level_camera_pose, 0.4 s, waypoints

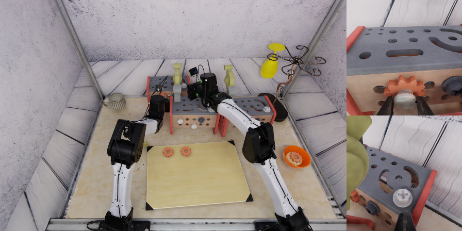R 70 660 759, -47 38 80, 86 0 51, 0. L -76 723 738, 7 27 96, 100 -1 -7, 26. Camera 848, -2 76 65, 100 2 0
R517665440453538580586500551000 L481681434507527596600499493026

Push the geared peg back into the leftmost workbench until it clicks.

R518664441452536580586501551000 L478681435503527596600500497010
